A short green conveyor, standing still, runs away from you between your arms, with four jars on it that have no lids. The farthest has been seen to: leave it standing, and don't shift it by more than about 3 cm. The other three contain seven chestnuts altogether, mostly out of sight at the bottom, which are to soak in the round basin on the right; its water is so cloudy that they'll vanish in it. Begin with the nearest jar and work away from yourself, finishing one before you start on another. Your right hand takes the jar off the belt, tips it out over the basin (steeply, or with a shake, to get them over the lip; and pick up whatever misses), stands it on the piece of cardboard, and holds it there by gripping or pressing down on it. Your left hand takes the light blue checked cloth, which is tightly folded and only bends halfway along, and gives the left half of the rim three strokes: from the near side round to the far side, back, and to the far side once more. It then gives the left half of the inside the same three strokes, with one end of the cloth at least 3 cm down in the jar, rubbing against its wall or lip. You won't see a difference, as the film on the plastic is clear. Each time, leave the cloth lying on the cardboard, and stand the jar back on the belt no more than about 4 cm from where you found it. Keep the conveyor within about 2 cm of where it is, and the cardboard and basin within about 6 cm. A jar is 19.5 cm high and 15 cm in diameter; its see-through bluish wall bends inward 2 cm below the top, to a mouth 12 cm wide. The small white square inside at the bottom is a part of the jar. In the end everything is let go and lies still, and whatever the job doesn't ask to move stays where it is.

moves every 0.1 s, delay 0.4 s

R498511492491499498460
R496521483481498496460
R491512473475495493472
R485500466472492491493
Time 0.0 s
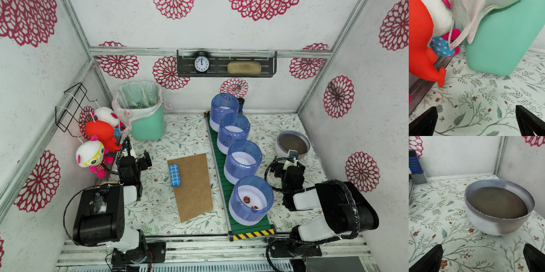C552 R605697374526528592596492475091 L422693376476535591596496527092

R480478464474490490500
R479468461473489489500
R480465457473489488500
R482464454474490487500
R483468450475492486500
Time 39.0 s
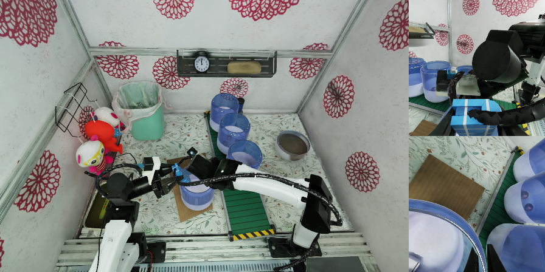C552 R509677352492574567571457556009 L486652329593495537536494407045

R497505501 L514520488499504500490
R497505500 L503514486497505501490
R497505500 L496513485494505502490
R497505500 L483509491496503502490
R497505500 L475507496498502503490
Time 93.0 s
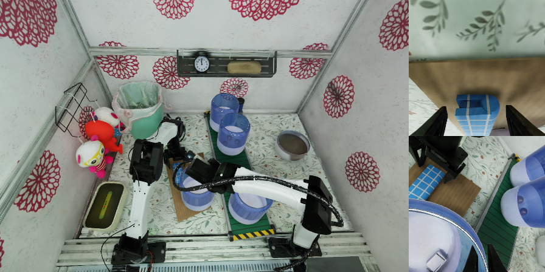C552 R509678352492570571566451557010 L470718373506596472598500520069

R495506500 L504505497
R495507500 L504505497
R495506501 L502505498
R495506501 L501504498
R495506501 L500502499
R495506501
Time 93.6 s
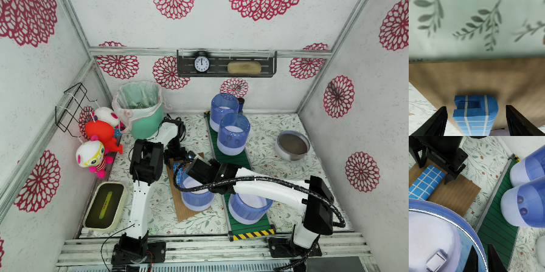C552 R509678352492570571566451556010 L471719372506596472598499519069

R495506501
R495506500
R495506501
R496506501 L499499500500500500460
R496506501 L499499501500500500460
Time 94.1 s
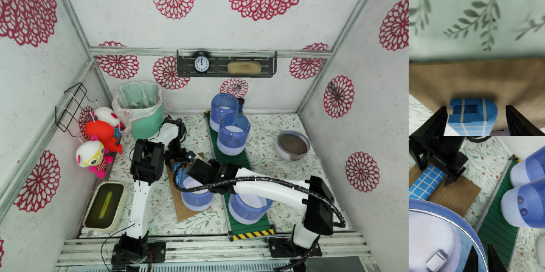C552 R509678352491570571566451557010 L471720372506595471598499519069

R496506500 L499500501500500500460
R496506500 L500500500500500500460
R496506500 L499499500500500500460
R496506501 L500500500500500500460
R496506501 L499495499499500500490
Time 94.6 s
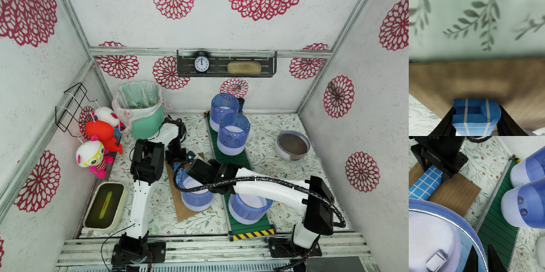C552 R509678352491570571566451557010 L471720372506595471598499519045

R496506501 L499491496
R496506501 L495480495
R496506501 L491470495500498499490
R496506501 L482454493503495498490
R496506501 L474440493507492496490
R496506500 L466427485510487495490
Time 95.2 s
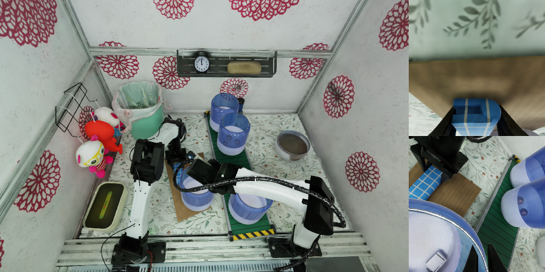C552 R509678352491570571566451557010 L471719371506595469598500518045

R496506501 L463423477511484495490
R496506501 L468427466509481495490
R496506501 L474430461508479494490
R496506500 L483434456508475494490
R496506501 L489434454509472493490
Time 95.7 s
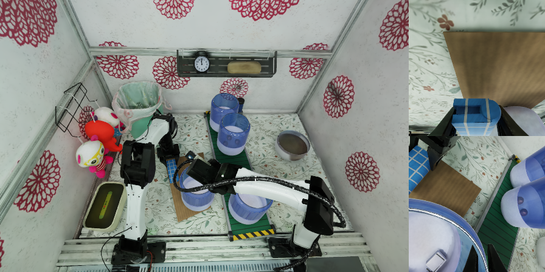C552 R509678352491570571566451557010 L461702367513596476596495529045

R496506500 L498437453510468493490
R496506500 L505439453512465493490
R496506500 L514448455513463494490
R496506501 L519455457514461494490
R496506500 L525465464515461494490
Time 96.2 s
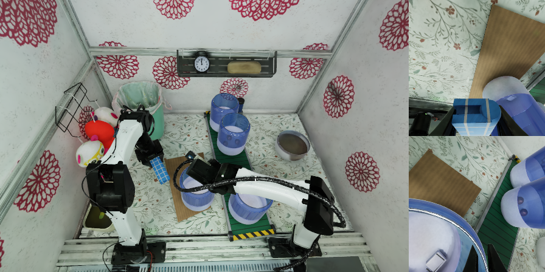C552 R509678352491570571566451557010 L453674350524597497580482557045

R496506500 L527472471516461494490
R496506500 L527482480516465494490
R496506500 L526488487516467495490
R496506501 L526496493514474495490
R496506501 L525500497513480495490
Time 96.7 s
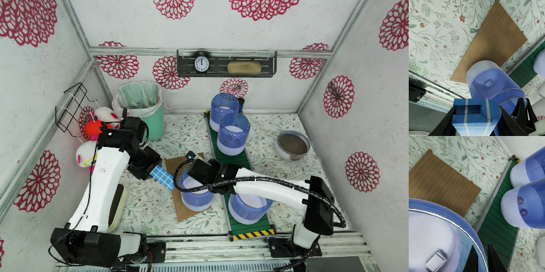C552 R509678352491570571566451557010 L464660331526594522553467578045

R496506500 L518504501510488497490
R496506501 L513505501508494498490
R496506500 L506500505507495498490
R496506500 L502496507507496497490
R496506500 L499492508508496497490
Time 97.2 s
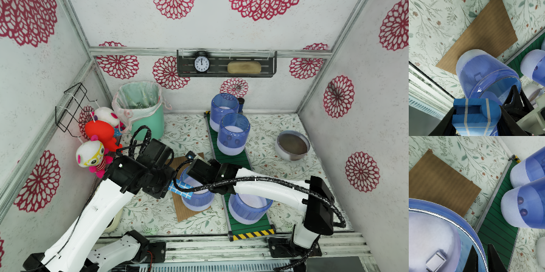C552 R509678352491570571566451557010 L476662323523592533541460582045

R496506501 L499492507507496497490
R496506501 L498492506507497498490
R496506500 L498492506507497498490
R496506500 L499494505506498498490
R496506500 L500496504503498499490
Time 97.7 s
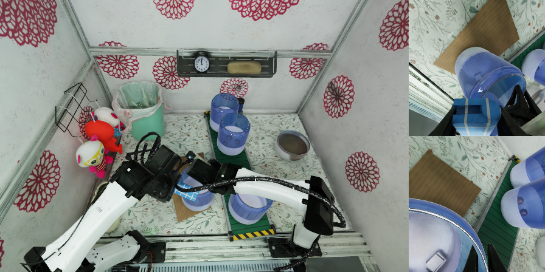C552 R509678352491570571566451557010 L477664323522591534540460583045

R496506500 L501499502
R496506501
R496506501
R496506500
R496506500
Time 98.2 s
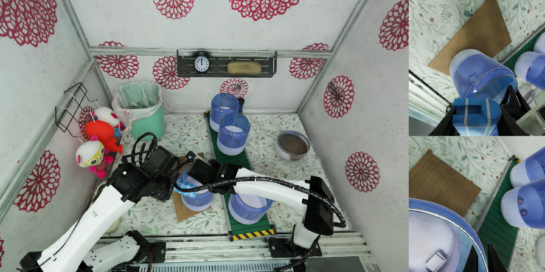C552 R509678352491570571566451557010 L476662324523589540536454581045

R496506500
R496506501
R496506501
R496506500
R496506500 L506507501502500498490
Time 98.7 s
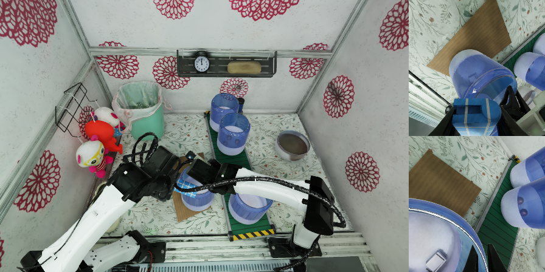C552 R509678352491570571566451557010 L477662324522589539536455581045

R496506500 L511516503503499497490
R496506500 L509522501502500498490
R496506500 L503522500501500499490
R496506500 L500511500501501500490
R496506501 L500506498500502500490
R496506500 L495503498500506501490
R496506500 L490503499500510501490
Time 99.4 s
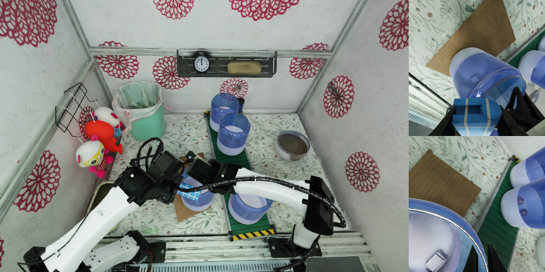C552 R509678352491570571566451557010 L479669324523589539537455581045

R496506500 L484500508501514500490
R496506500 L481498517501515500490
R496506501 L483497533502516500490
R496506500 L488494546503516500490
R496506500 L495492558504515499490
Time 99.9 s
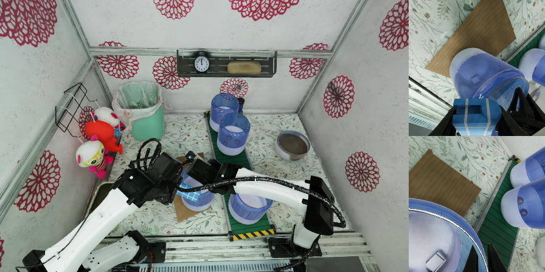C552 R509678352491570571566451557010 L477669325525588539540454579045

R496506500 L501493565504514499490
R496506500 L513494563504512498490
R496506500 L522492560505510498490
R496506500 L531494549505509498490
R496506500 L537497537503509498490
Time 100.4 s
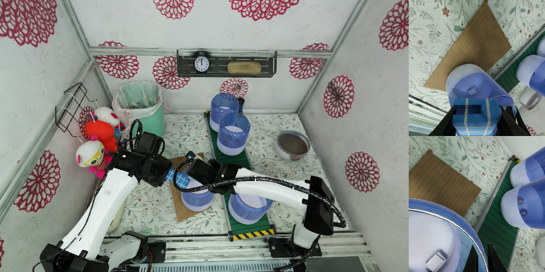C552 R509678352491570571566451557010 L469670343528590533548457577045

R496506500 L535499522502508499490
R496506500 L531500513500507499490
R496506500 L510502503499503500490
R496506500 L493504497
R496506500 L475505486498496500490
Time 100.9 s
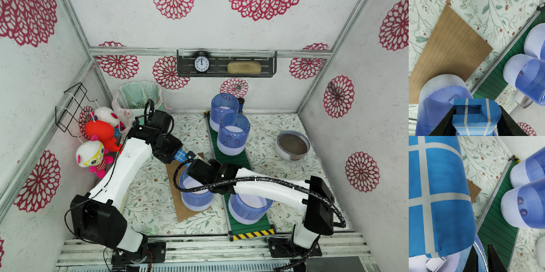C552 R509678352491570571566451557010 L481667362533588533556453568045

R496506500 L464506477497494500490
R496506500 L456506460496490502490
R496506500 L458506448495488503490
R496506500 L469509436494485503490
R496506500 L477510430494482503490
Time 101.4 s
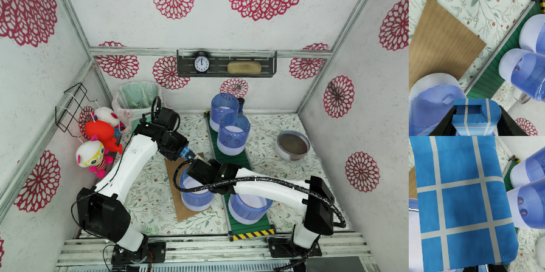C552 R508678352491570571565451557010 L479667361534587535554452569045

R497506500 L489511433495482502490
R496506500 L498511437495482502490
R497506500 L508512451495485502490
R497506500 L513514462496487502490
R497506501 L515517472494494503490
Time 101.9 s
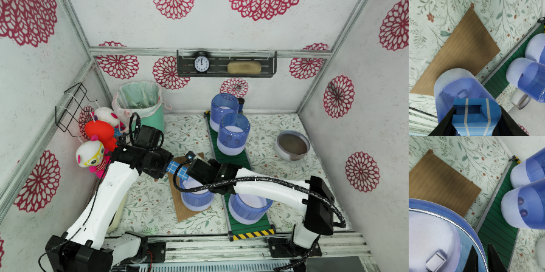C552 R508678352491570571565451557010 L470666337528587541540451577045

R497506501 L514518476493499504490
R497506501 L502518479491507505490
R497506501 L497518479489515504490
R497506501 L491515489490520502490
R497506501 L486512498491523502490
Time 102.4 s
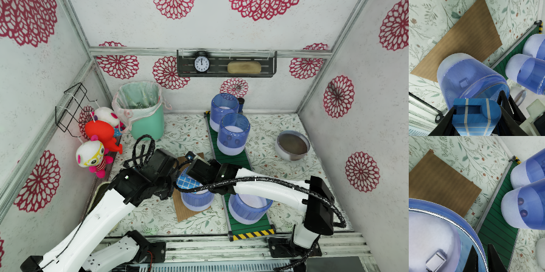C552 R508678352490570571565450558010 L477665329522584550532445577045

R497506501 L482511515493521504490
R497506501 L485507531495520504490
R497506501 L491504544496518503490
R497506501 L497501554498515502490
R497506501 L510500554500513501490
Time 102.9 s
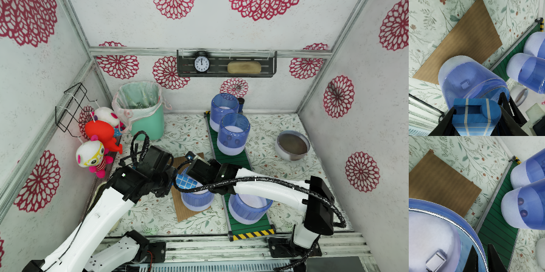C552 R508678352490570571565450558010 L472666334528586543540449576045

R497506501 L519497553502511500490
R497506501 L529497544502510499490
R497506500 L535499536502509499490
R497506500 L535500521501508499490
R497506500 L530501511500507500490
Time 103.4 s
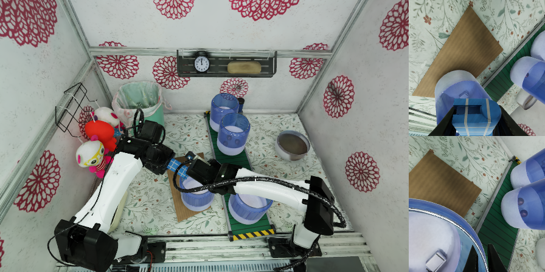C552 R508678352490570571565450558010 L472668355530589534551455573045

R497506501 L516499504499505500490
R497506500 L505497501498504501490
R497506500 L495489507503505501490
R497506500 L491481514508507501490
R497506500 L487473525520512501490
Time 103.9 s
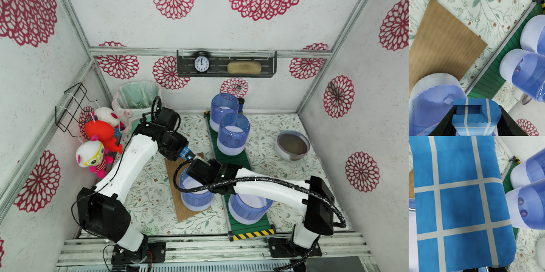C552 R508678352491570571565450558010 L484667363534588533557453567045

R497506500 L483468534529515502490
R497506501 L483467530538520503490
R497506500 L484464522544524503490
R497506500 L487464505546528503490
R497506500 L490462497547529503490
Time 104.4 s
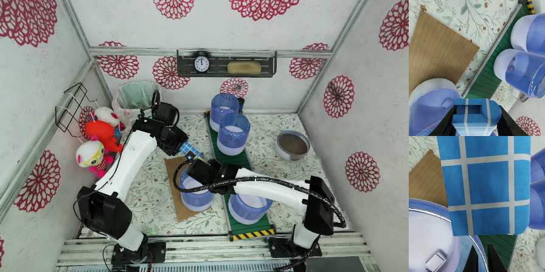C552 R508678352491570571565450557010 L480662369534585541563447557045

R497506500 L494463485546530503490
R497506500 L498463477546531502490
R497506500 L503462469546532502490
R497506500 L507461463546532502490
R497506500 L512459457547532502490
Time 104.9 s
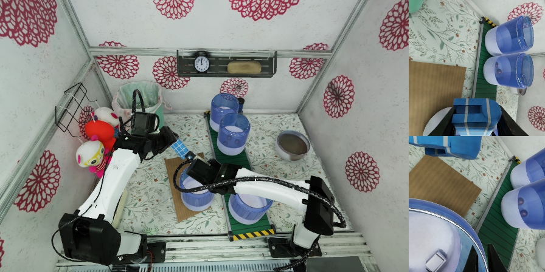C552 R508678352491570571565450557010 L470656368546560565575434507045

R497506500 L515459453547532502490
R497506500 L518460450548532502490
R497506500 L521462448548531502490
R497506500 L524469447547531504490
R497506500 L525475445546530505490
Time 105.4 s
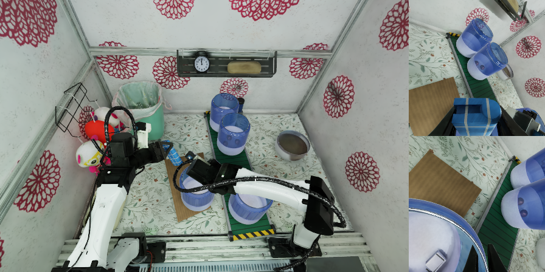C552 R508678352491570571565450557010 L470648354567528569570444455045

R497506500 L523484450541527505490
R497506500 L521492455535523505490
R497506500 L516498467525517504490
R497506500 L511502476516512503490
R497506500 L507500484510508502490
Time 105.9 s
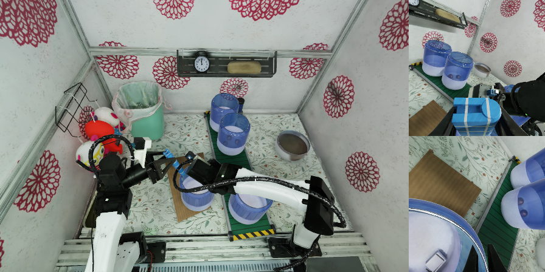C552 R508678352491570571565450557010 L477642337586501552550475417045

R497506500 L504499489507505501490
R497506500 L503498492506504501490
R497506500 L503499493505503501490
R497506500 L502499493504503501490
R497506500 L502500494503503501490
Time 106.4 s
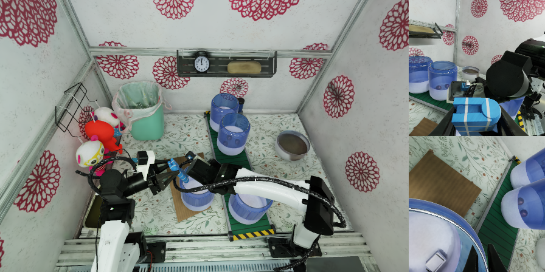C552 R508678352491570571565450557010 L480643331590496543542488410045

R497506500 L502500495503502501490
R497506500 L501500496
R497506500 L500500498
R497506500
R497506500
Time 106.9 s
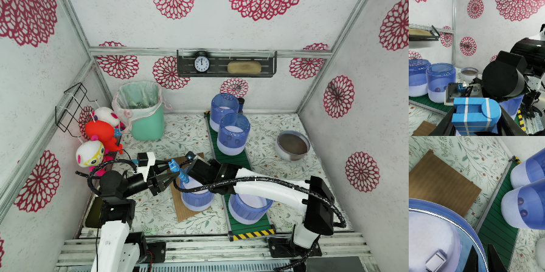C552 R508678352491570571565450557010 L481642330591495541540491409045

R497506500
R497506500
R497506500
R497506500 L502505502501499500490
R497506500 L504509504503498500490
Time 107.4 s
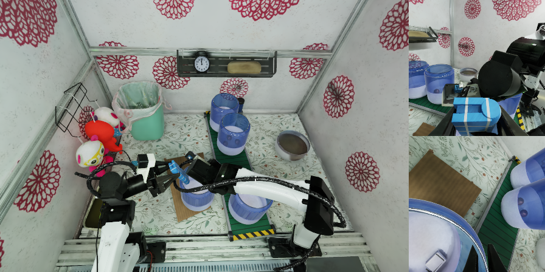C552 R508678352491570571565450557010 L481642329592495540539492408045

R497506500 L510518502503498500490
R497506500 L513522503504498500490
R497506500 L516524501505498500490
R497506500 L516523501506498499490
R497506500 L516523498505500499490
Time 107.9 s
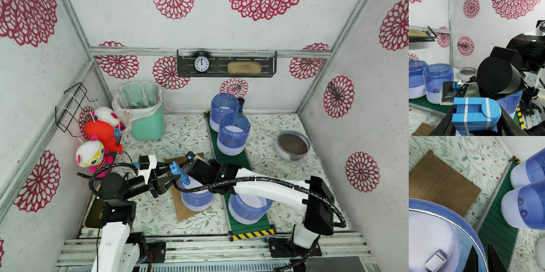C552 R508678352491570571565450557010 L483646329592495538538493408045

R497506500 L517524496504501498490
R497506500 L514520492501502499490
R497506500 L512516489499503499490
R497506500 L502508487498504500490
R497506500 L495507484497505501490
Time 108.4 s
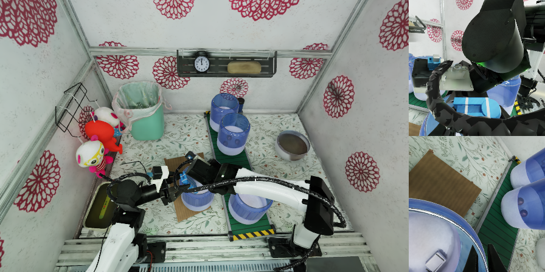C552 R508678352491570571565450557010 L492661326594496534533493406045

R497506501 L483502490499503502490
R498507500498502501492 L474499496500502502490
R499507501498502501492 L476501517499500502490
R499507501497502501492 L482501535497499502490
R500507501497502501492 L499503546493501502490
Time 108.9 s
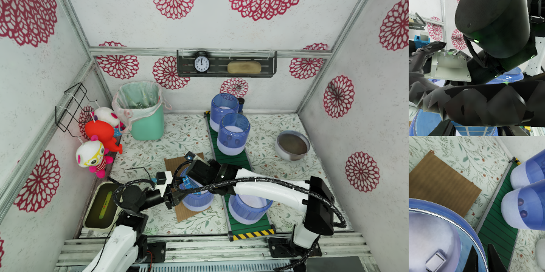C552 R507677351490569571565450558010 L490661325592494538537496407045

R500507501498502501492 L507503554492498501490
R500507501498502501492 L516501547494498501490
R500506500 L522500539496500501490
R500506500 L520495527499500501490
R499506500 L519493520500501501490
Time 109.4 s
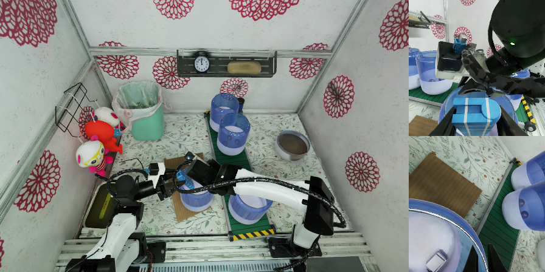C552 R507677352489570571565451558010 L486663337594499534533490406045

R499506500 L505492510501499500490
R499506500 L493494504501497499490
R499506500 L481497494501494499490
R500506500 L473498485500493498490
R499506500 L470500474499492498490
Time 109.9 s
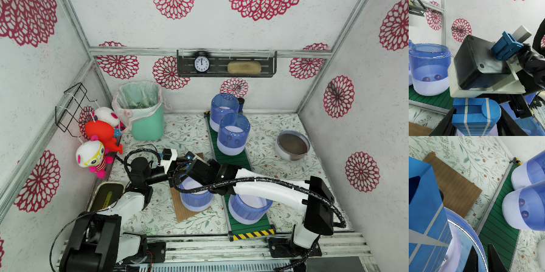C552 R507677352489570571565451558010 L494664345596502529529485405045

R500506500 L471503468497492498490
R500506500 L483504465497491498490
R501506500 L494506465497491497490
R503507500498503499492 L511504475499495497490
R503507500498503499492 L524500485501499497490
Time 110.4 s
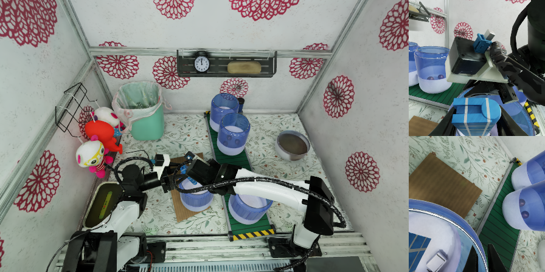C552 R507677352488570571565452558010 L485663335594498535535491407045

R503507501498503499492 L530505492496506498490
R503507501498502499492 L526509496494508499490
R503507501498502499492 L510511494492507501490
R503507501498502499492 L498508488492506501490
R503507501 L481499492498502501490
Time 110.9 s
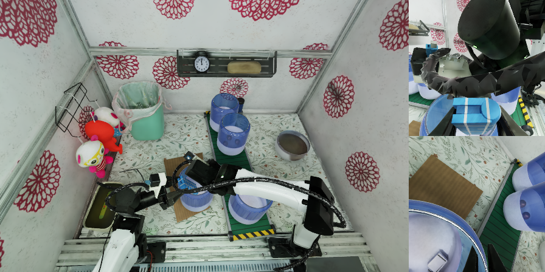C552 R506677351488569571566452558010 L491661324593493535535498406045

R503507501 L471495496501501502490
R502507500 L473498519499499502490
R502507500 L480499538498498502490
R503507501 L499501548494500501490
R503506500 L509500555494499501490
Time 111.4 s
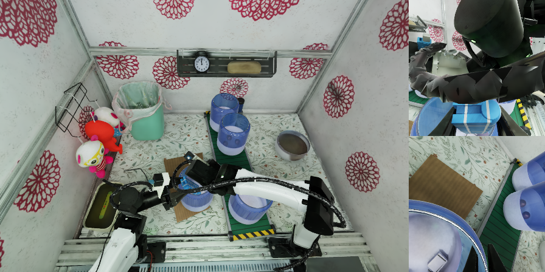C552 R506677352488569571566452558010 L485661326591494540540498408045

R503506500 L518499548495498501490
R502506500 L523497539497500501490
R502506500 L522495526499500501490
R502506500 L520494519499501501490
R502506500 L508495507499499500490
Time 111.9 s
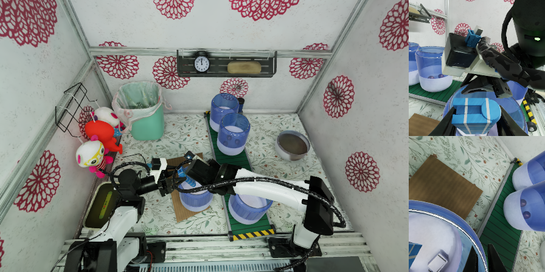C552 R507677352488570571567453558010 L488665341595501532532486406045

R502506500 L499497499498496500490
R502506500 L489496486496493499490
R502506499 L483493475495492499490
R502506499 L479480471496494498490
R502506500 L479471474495496497490
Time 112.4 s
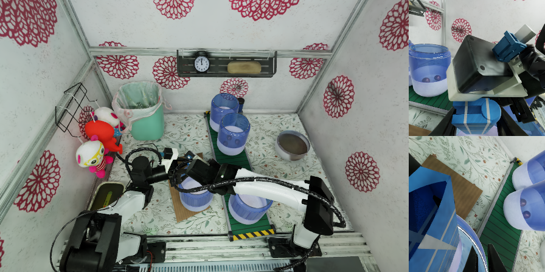C552 R507677352488570571567453557010 L494665345595502530530485406045

R502506500 L480468480494498498490
R502506500 L482467484492499498490
R502506499 L482472495489497500490
R502506499 L483480502486494502490
R502506500 L483494511479491505490
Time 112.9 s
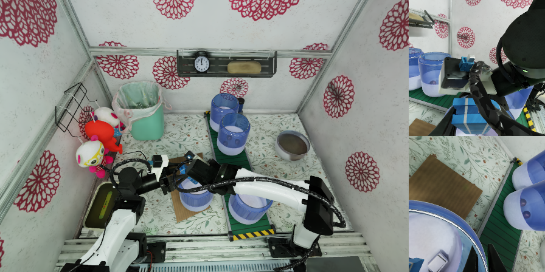C552 R507677352488570571567453557010 L485653334592498539538489408045

R502506500 L483504516476489508490
R502506500 L481514522471486511490
R502506499 L478522525467484514490
R502506499 L476530527463482518490
R502506500 L473534527462480520490
